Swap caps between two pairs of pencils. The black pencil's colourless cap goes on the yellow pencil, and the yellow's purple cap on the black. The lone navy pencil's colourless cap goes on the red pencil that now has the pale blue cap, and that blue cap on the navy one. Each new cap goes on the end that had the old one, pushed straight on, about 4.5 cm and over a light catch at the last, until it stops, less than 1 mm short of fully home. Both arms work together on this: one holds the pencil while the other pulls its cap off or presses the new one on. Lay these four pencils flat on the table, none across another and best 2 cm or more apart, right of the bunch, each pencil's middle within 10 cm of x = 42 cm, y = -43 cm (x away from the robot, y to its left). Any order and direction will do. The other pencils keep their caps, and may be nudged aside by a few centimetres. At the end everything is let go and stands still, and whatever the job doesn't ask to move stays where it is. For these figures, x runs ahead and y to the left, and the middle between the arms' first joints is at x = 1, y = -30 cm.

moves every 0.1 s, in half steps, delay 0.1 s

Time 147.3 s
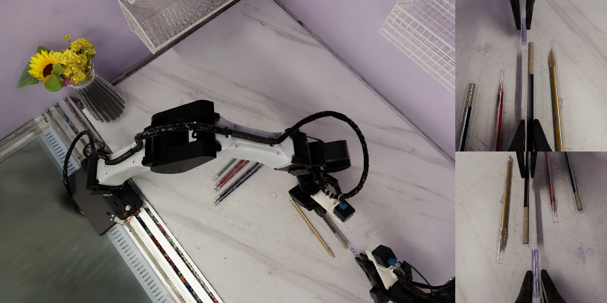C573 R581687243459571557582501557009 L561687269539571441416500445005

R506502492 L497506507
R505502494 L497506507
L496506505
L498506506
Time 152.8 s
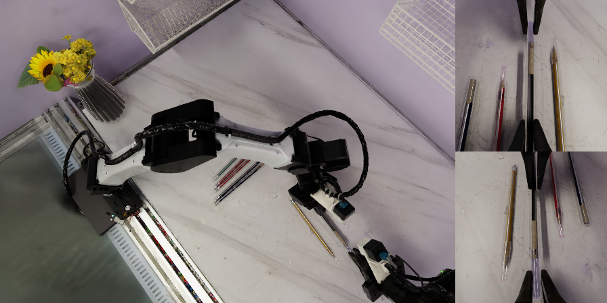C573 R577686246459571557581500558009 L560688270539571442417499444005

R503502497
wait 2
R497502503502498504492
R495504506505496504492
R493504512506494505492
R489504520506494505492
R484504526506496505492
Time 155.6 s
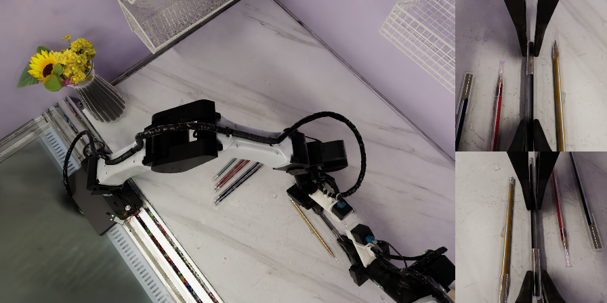C573 R572688254458570558582502557009 L560690270538572443418499443005

R502510501 L504512501
R500510500 L502512501
R498510499 L500510500
R497508500 L499508502
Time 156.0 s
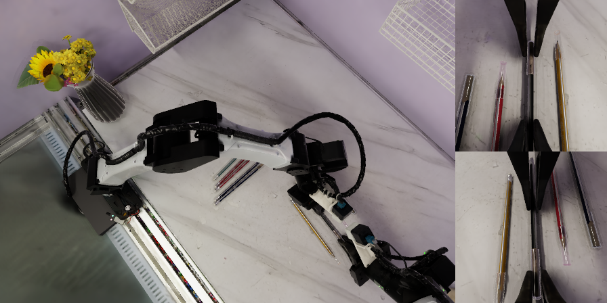C573 R572689253460571557582501557009 L561691270539572442418500443005

R497506500 L496506502
R497504500 L496504502
hold
hold
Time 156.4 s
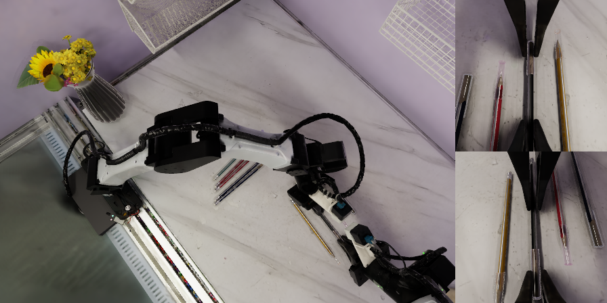C573 R572689253459571557582501557009 L560691270539571442418499443005

hold
R497500500500500500520 L497500500500500500526
R499500502500500500520 L497498500500500500526
R499500502500500500516 L500498500500500500519
L502496501
L502496501
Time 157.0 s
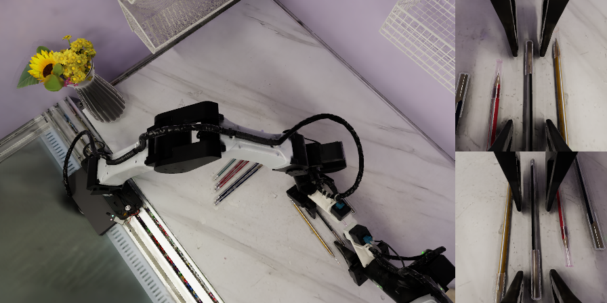C573 R572689253459571557581500558028 L560692270539571442417499444030

L502496501
L502496501
R500456500 L502454501
R500414500 L502410501
R502394501 L502390501
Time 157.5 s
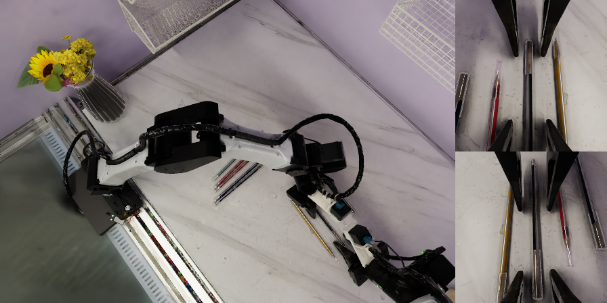C573 R571689253458571556581502558028 L560692270538572442417498444030

R508380506 L507372501
R507408498 L503388503501500493500
R504442488 L498416506
R509466476 L487448513
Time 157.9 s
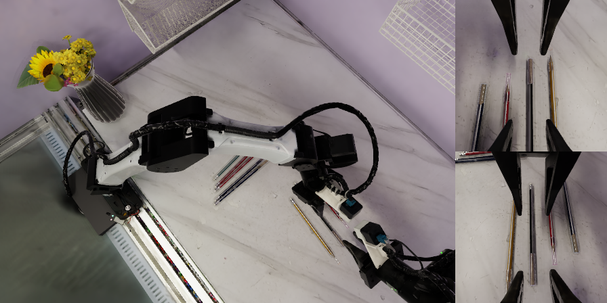C573 R572676254459571557581500558028 L561680270538572442417498444030

R520472472 L481462521
R528472471 L482462529
R528474474504500495500 L481460533
R522478479504498495500 L483460530
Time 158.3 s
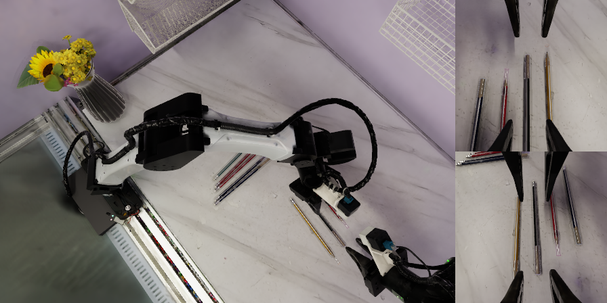C573 R574675250458571556582503557028 L558679272537573442417497444030

R518480484504498495500 L485462522499500494500
R516484487 L485462516
R516484487 L486464514
R517486485 L486462517499500494500
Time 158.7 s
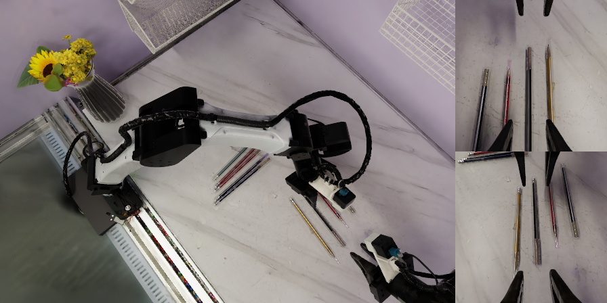C573 R575674247458571556582503558028 L556679276537573443417497444030

R517486488 L488462518498500493500
R513486493 L490462512498500493500
R511488496 L494462508498500493500
R510488498 L497462503498502493500
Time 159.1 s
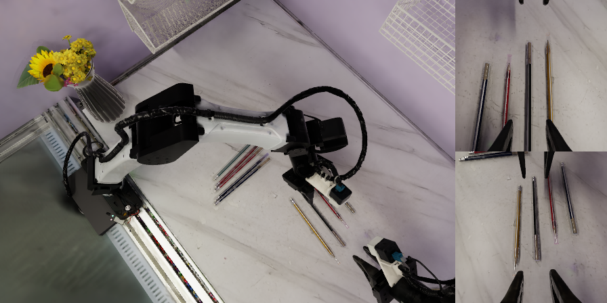C573 R576673246458571557581502558028 L555679278537573443418497443030

R511488499 L499462502498502493500
R511488499 L499462502498500493500
R508490499 L500466503
R504496498 L500476503
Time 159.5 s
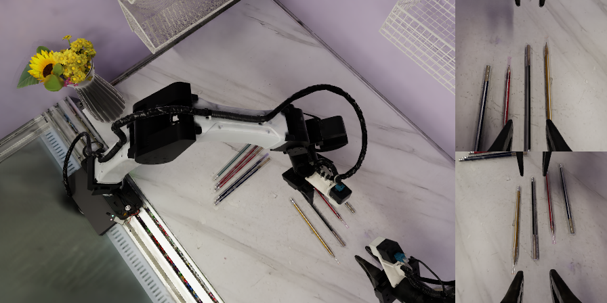C573 R577672246459571557581501558028 L555676277538572442417499444030

L499494502
L497508500
L497510500
L497510500
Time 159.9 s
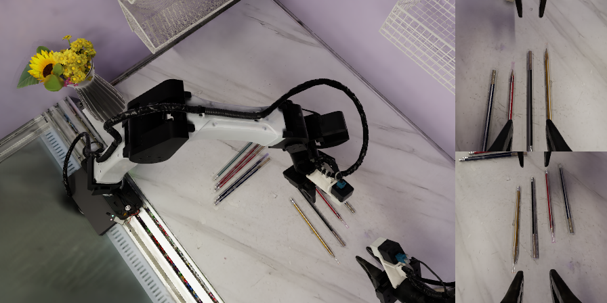C573 R577672246459571557581501558028 L555673278540571442417500444030

L499508502
L499508502
L500506500
L500506500
L500506500
L500506500
L500506500
L500506500
L500506500
L500506500
L500506500
L500506500
L500506500
L500506500
L500506500
L500506500
L500504500
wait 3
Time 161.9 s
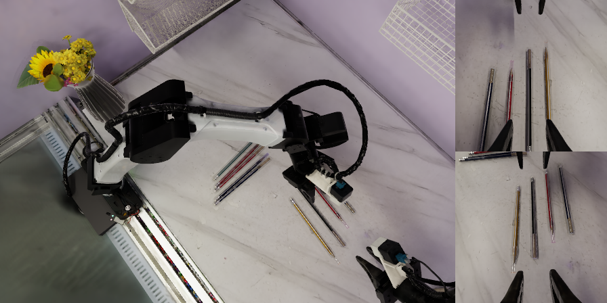C573 R577672246459571557581501558028 L555674278539571442417500444030

hold
hold
hold
hold
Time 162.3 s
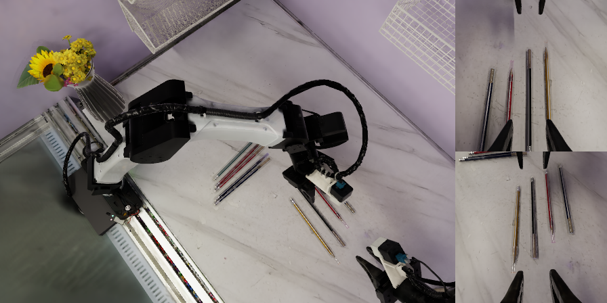C573 R577672246459571557581501558028 L555674278539571442417500444030

done
